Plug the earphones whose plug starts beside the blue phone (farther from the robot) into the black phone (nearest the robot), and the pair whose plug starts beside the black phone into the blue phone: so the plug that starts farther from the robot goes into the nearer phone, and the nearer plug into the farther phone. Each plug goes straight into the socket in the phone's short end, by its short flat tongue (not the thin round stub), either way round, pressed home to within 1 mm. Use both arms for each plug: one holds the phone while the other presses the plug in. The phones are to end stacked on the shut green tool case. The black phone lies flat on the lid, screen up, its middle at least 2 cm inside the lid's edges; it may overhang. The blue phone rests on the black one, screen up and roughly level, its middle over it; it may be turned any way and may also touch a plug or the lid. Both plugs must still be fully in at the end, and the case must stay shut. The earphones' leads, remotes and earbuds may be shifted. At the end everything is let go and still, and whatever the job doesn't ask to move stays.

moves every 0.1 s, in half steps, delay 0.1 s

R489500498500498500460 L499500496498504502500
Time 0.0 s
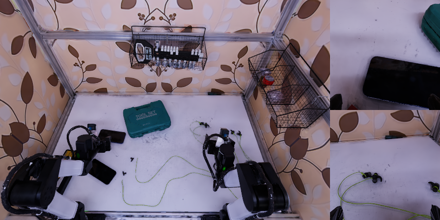C551 R568702375509527596599505489093 L418712380502553585600496500093

R477500494498494500460 L499498494497510505500
R457502489498492498463 L498498488495518507500
R443502486496488499483 L497492484494526511500
R429500480496486499491 L500486480492536514500
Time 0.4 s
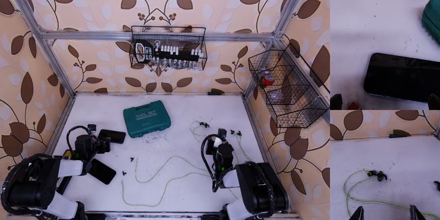C551 R563703374505528596600505493042 L417713379504555583600498497093

R427500479496486499500 L504486475491544518500
R446502481496492499500 L507490482492538514500
R448506481494492499500 L511490482492538514500
R443508480494492499500 L511492480490540514500
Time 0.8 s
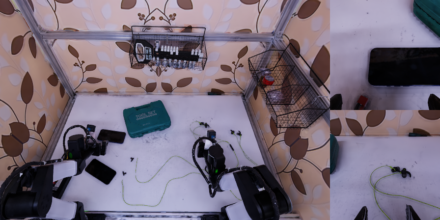C551 R551702372496530595600503504038 L416712376512560579598504482093

R437504479496490499500 L507488481492538514500
R431500480496490499500 L507484481492540514500
R430498482496490499500 L508488478490542514500
R435494487496492501500 L508488476492540514500
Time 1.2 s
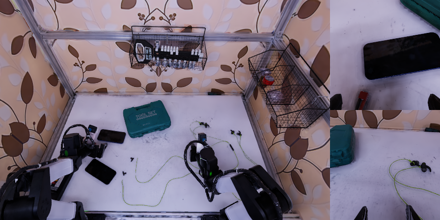C551 R539705368487534593599502513038 L416712373520565573594509466093

R431490490498492502500 L508488474492542514500
R429490491498490502500 L509488472490544514500
R431494490498490500500 L508488474492540512500
R429502491496490499500 L509486472492542512500
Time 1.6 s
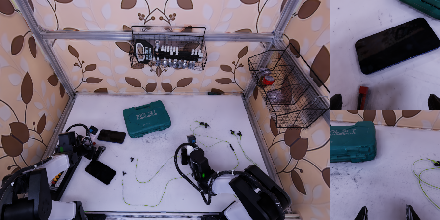C551 R526704365478535591597502522038 L415711371527570566585514450093

R427508489494490499500 L508490468490542512500
R429508489494490499500 L509490470490540512500
R427510489494490499500 L508492468490542510500
R425512489496490499500 L508498464486542511500
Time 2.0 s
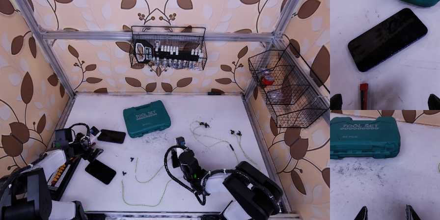C551 R514706362470538588595501531038 L415710368532575558574518435093

R429514489496490501500 L506502466485540509500
R426514487496486499500 L507506462483542509500
R425512487496484501500 L507508460484544511500
R433506492496486501500 L507508462485538509500
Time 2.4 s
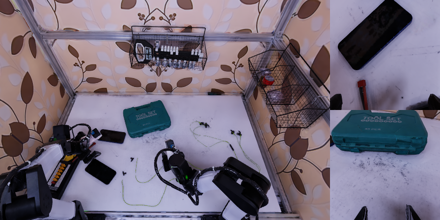C551 R501709359463542583591500541038 L414710365536582546557520420093

R433510490494480499500 L507508460483540509500
R428512487493474497500 L504508457482544511500
R424516483493464495500 L500510455480550514500
R421518480492458491500 L497510452479552518500
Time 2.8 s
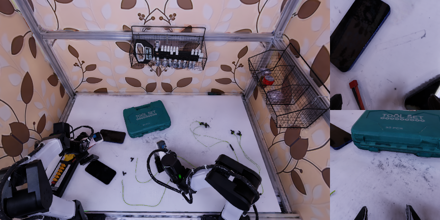C551 R492711358456544578587501549038 L414710362538586535541518411093

R425518479492456489500 L497514448477552518500
R425516479492454489500 L498512443477554520500
R431516478492454489500 L498512443477554518500
R439518477492458489500 L500512443477552518500
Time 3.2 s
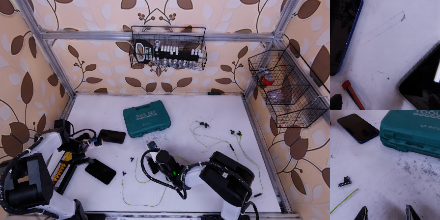C551 R482713356443548567576501565038 L413711358535591521517516403093

R456516482494468491500 L500508453480538512500
R460514483494472491500 L500506455480534512500
R465514486497476492500 L501504459481530509500
R468510490497478494500 L501504463483528509500
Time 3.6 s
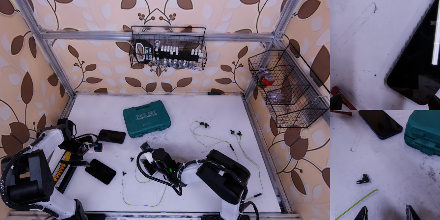C551 R475715353435553555564501576038 L412713354529595508495510401093

R470510491497480494500 L502504465483524507500
R474508491497482494500 L502504465483522507500
R472506493497482494500 L502502467483520505500
R475508494497482496500 L502502467485518505500
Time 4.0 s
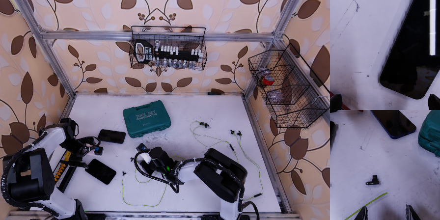C551 R472715352432555549559501581038 L412713352525597503485507401093

R477508494497484496500 L503500469485518505500
R483508495497488496500 L503500471486512503500
R487506498500492498500 L504500475486508501500
R490502500 L504498477487504498500
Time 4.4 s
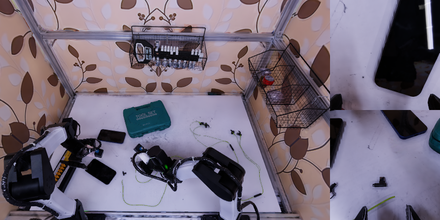C551 R470716351430556544554501584038 L411714351522597500479505402093

R492502501 L504498477487504498500
R492500501 L506498479487504498500
R492500501 L505498481489502498500
R492500503 L503500485491502497500
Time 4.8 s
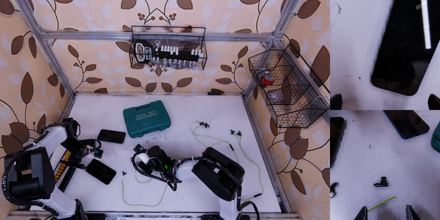C551 R469717351430556543553501585038 L412713349522597497477502403093

R494498503 L502500489
L501500496
hold
hold
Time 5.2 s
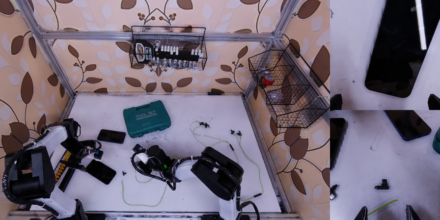C551 R468716351429556543552501585038 L412714348523597493476499403093

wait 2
R498502502 L500508498502498502500
R494502503 L499518492503498506500
R491504504 L498530490503498506500
R488506502 L496538489503496508500
R486508503 L495534497505496507500
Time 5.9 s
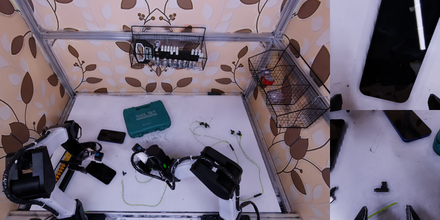C551 R467717352429556543552500585038 L412716346522597492476498403093

R484508503 L494530503507496505500
R481508506 L495520507507498505500
R479506506 L497514505505498503500
R478508504 L496518503
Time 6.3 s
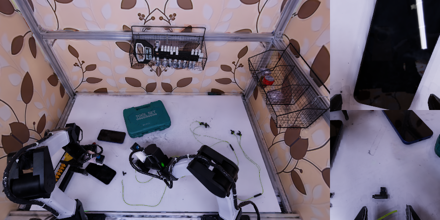C551 R465718353429556543552500585038 L412720346521598494476499403093

R478508502 L498526498
R482510499 L495524483
R482510499 L490518469
R487512498 L489510461
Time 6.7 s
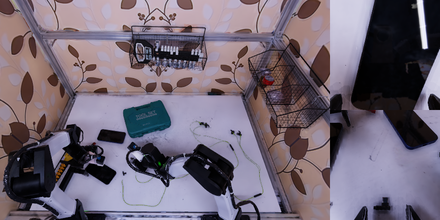C551 R462718354428556542551500586038 L412722345521598493476498403093

R489512498 L485502462505498503500
R495512497 L483498462507498505500
R498512498 L482498458505500503500
R498510498 L482500458
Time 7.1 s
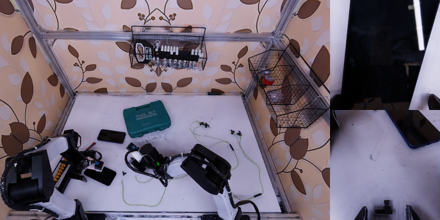C551 R461720354429557542551500586038 L411723339521597493477498403093

R496508499 L484500458
R496504499 L488500468
R494498499 L492500477
R494494499 L495500485
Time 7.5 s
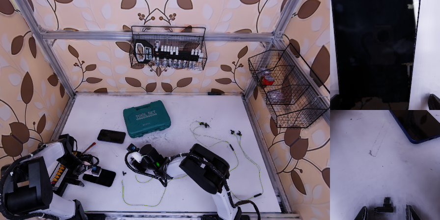C551 R461722354430558541551500586038 L409723334521598494477499403093

R494494501 L496500487
R494494499 L496500487
R496498499 L500500498
R498502500 L501500508
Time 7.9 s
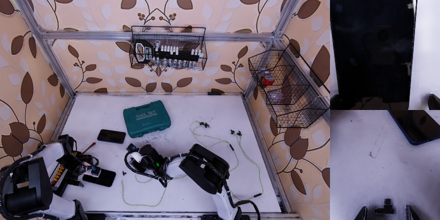C551 R460721354429557542552500586038 L409723333521598495477500403093

R500508500 L503500518
R502510500 L504500522
R502512500 L504500520
R502512500 L503502514
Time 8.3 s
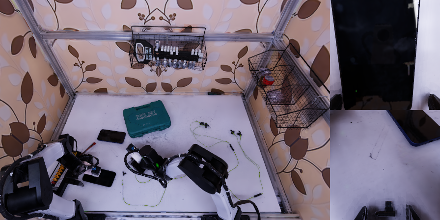C551 R460722354429556543552500585038 L409723335520598494476499403093

R502514500 L500508510
R504516499 L500514510
R506516497 L500514510
R508516497 L500512510
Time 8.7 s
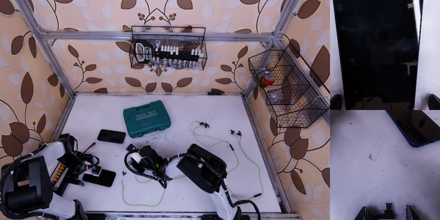C551 R459722355428555543552500585038 L409723335520598494476499403093

R507516495 L501510508
R509516494497500494500 L501510506
R509516494497500494500 L501508504
R509516494497500494500 L501508504
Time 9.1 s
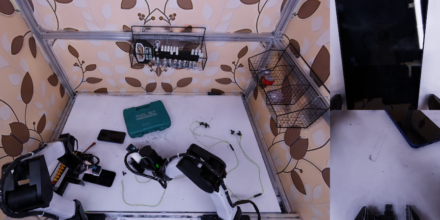C551 R459722355428554544552500585038 L409724336520598495477500403093

R507516495497500494500 L501508504
R507516495497500494500 L501508504
R507516495497500494500 L501508506
R507516495497500494500 L501508504
R507516495 L501508504
R507514495 L501508504
R507514495 L501508504
R507514495 L501508504
R508514497 L501508504
R507514495 L501508504
R511512492 L501508504500498502476
R517512491 L501508504500498502476
R517512491495500497491 L502508500498498500460
R513508492495500495491 L502508500498498500460
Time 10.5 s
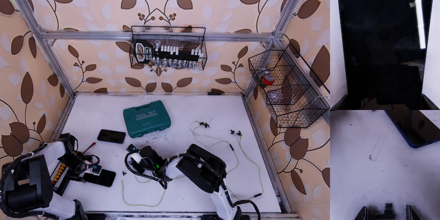C551 R459722355428553544552500585036 L409724336520598496477500403072

R513508496495500495484 L502508500498500500460
R514508497495502495488 L502508500498500500460
R516508501497502492493 L502508500
R517508503497502492500 L502508500
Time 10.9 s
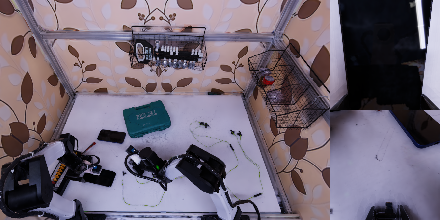C551 R459722353427553543551501586019 L409724336520598496477500403072

R517508503497502492500 L502508500
R517508503497502492500 L502508500
R516508501497502492500 L502504500499500504490
R517508503497502492500 L500502500501500508490
R517506503497502492482 L500502500501500508490
R517504503497502492482 L500502500501500506490
R517474503497502492484
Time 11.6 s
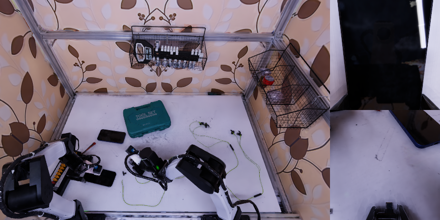C551 R459722353427553543551501586018 L409724336518598495477500403072

R514444501497502494484
R513442504497502496484
R503446508
R493444516506502509490
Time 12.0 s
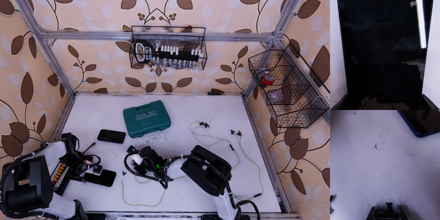C551 R462722351432561540551501586017 L409724336518598495477499403072

R487444519508502513490
R485446519508502513490
R485444519508502513490
R485444519508502513490
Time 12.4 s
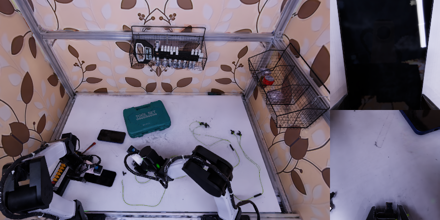C551 R463722350432562540551501586018 L409724336518598496477500403072

R479442506509496515490
R470442491511492518490
R457440463512482520490
R448442438512474522490
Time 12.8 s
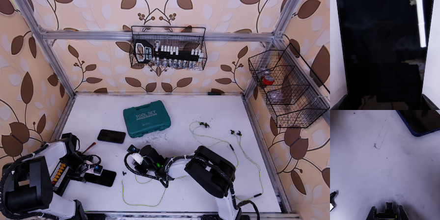C551 R463720350433562540552501586018 L409724336518598496477500403072

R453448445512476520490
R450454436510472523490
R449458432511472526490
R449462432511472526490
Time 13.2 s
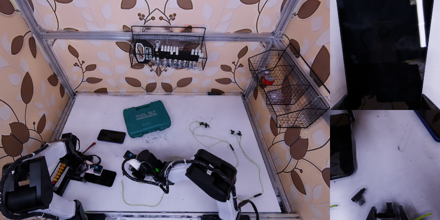C551 R460719342428561534543501590009 L409724336517598496477500403072

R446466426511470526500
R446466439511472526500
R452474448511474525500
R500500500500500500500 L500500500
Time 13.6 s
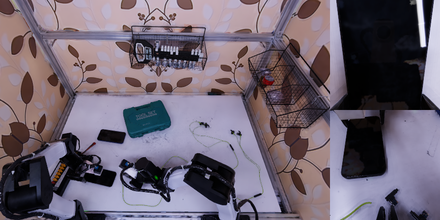C551 R455718332422556526533501594000 L409724336517598496477500403072

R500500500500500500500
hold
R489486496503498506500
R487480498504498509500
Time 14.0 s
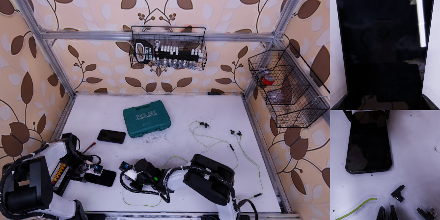C551 R456720331423559525532502595000 L409724336517598496477500403072

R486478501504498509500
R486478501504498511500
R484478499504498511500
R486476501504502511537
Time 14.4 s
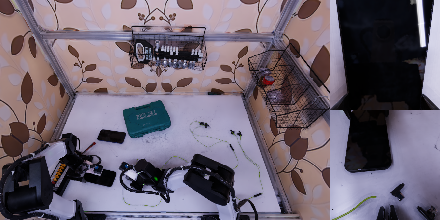C551 R456720331424560525532502595000 L409724336517598496477500403072

R490478502504508509537
R494480503501516508523
R501482504501524506500
R509482506501534506500
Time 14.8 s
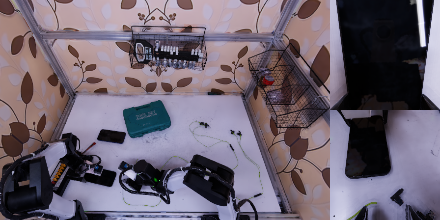C551 R455719331423557529536501593037 L409724336517598496477500403072

R514480510501542506500
R517478513501550506500
R520478519501556506500
R524482522499560504500
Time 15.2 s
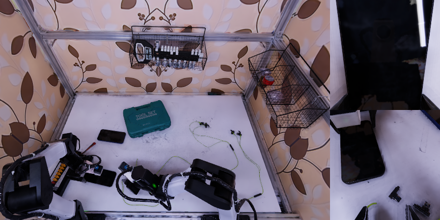C551 R456716331428555542551501586037 L409724336517598496477500403072

R527484524498562502500
R527484524498560502500
R523478524501558504500
R524480522500554502500
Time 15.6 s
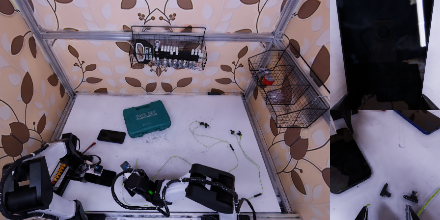C551 R458715332441555559571502570037 L409724336517598496477500403072

R526484520500550500500
R525490516500544498500
R525496514500540498500
R523502512501534496500
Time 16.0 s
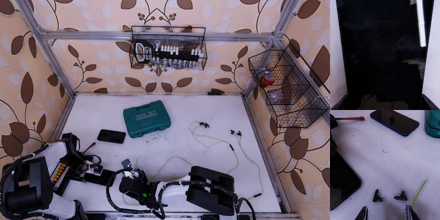C551 R459711334453553570584504554037 L409724336517598496477500403072

R522506510501528496500
R518512507501520494500
R515516505501514492500
R511516504501508492500
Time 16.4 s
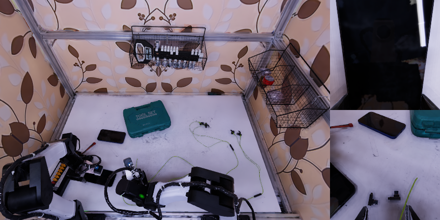C551 R461710335460552576590505543037 L409724336517598496477500403072

R507516503501506492500
R506516501501506492500
R504514501501504494500
R504508499
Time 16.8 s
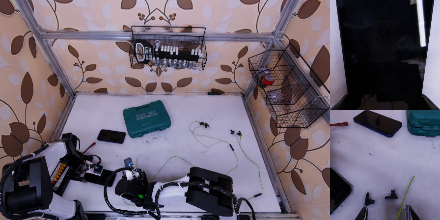C551 R462711335463553576591503542037 L409724336517598496477500403072

hold
hold
hold
hold
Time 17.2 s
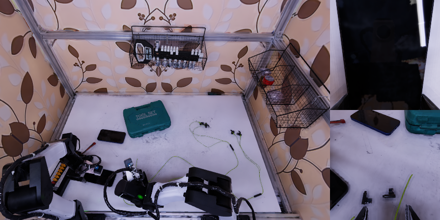C551 R462712335465553577591502541037 L409724336517598496477500403072

hold
R494510509500498498493
R491520520499496496493
R487530531499496496495
R486530535499494496500
R483522531498492498500
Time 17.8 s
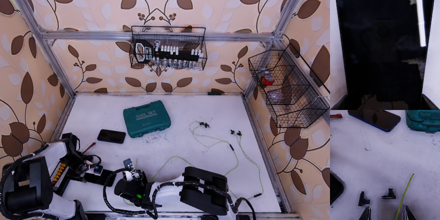C551 R462716337466555577591499541030 L409724336517598496477500403072

R482516522498492502500
R482512511499492504500
R485512505499492504500
R489506504499494504500
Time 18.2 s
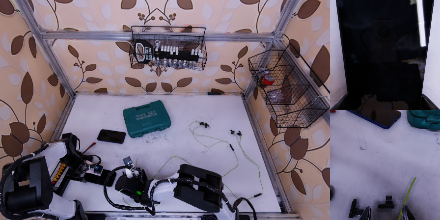C551 R461719340467556576591498541030 L409724336517598496477500403072

R491500506499494504500
R493498505
R493500505
R495506505
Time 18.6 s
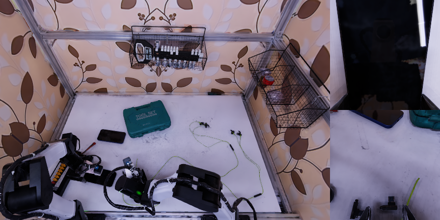C551 R460720340466555576591498542030 L409724336517598496477500403072

R494510503
R496514503
R498516500
R498516500
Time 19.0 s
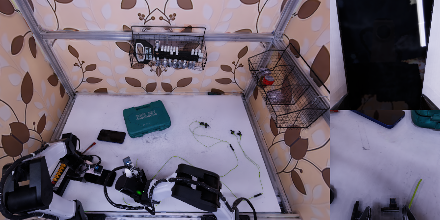C551 R460720340465555576590499543030 L409724336517598496477500403072

R500518500
R500514500
R502512502
R502510500
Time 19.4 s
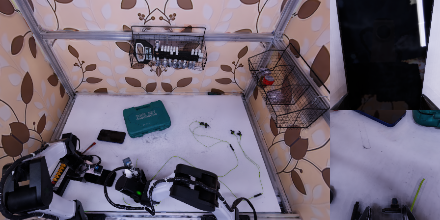C551 R459722341464555576590500543030 L409724336517598496477500403072

R504512499
R504512499
R504512499
R506512499
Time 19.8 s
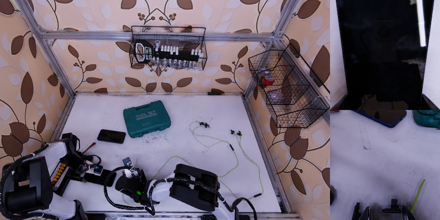C551 R459721341464554576590500543030 L409724336517598496477500403072

R506512499
R506510499
R506510499
R506510499
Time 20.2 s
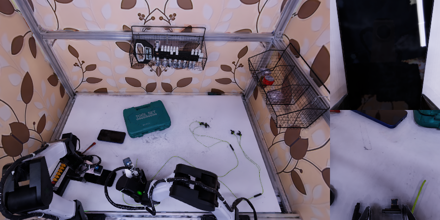C551 R459721341463554576590501544030 L409724336517598496477500403072

R506510499
R506510499
R506494499
R506480499
R509480504
R512482508
R510484508
R509486506
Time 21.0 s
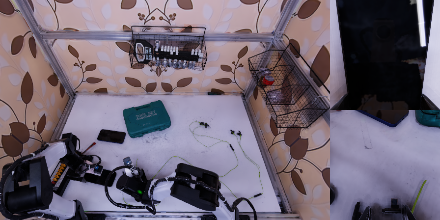C551 R459721341462555574589501545029 L409724336517598496477500403072

R509486506
R509486506
R509486506
R509486506
R509492506
R509496506
R507500505
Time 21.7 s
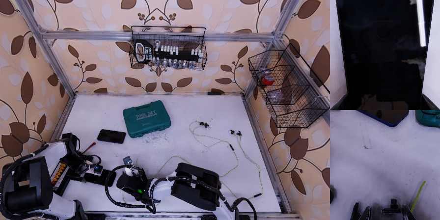C551 R459722341462556574589501545029 L409724336517598496477500403072

R504502501
R497502496
R495506497
R496506499
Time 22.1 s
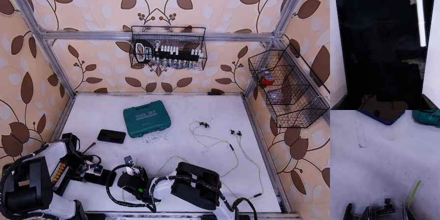C551 R461722342464557574590500544029 L409724336517598496477500403072

R496506499
R497506496
R497506496
R497506496
R497506496
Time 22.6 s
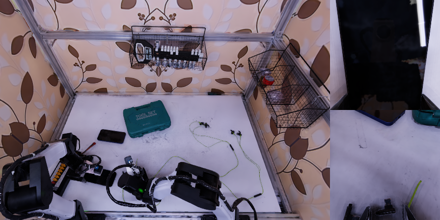C551 R460722342463556574590500544029 L409724336517598496477500403072

R500504498
R502504500
R504504499
R504504497
